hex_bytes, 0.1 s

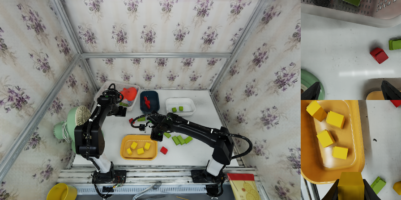R 26 754 327, -31 95 7, 17 -1 99, 31. L -227 749 489, 1 97 26, 100 0 -4, 89. Camera 889, 1 77 64, 100 -1 0

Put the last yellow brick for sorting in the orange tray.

87F7AE84F7F0814826FFF800800800800800800000
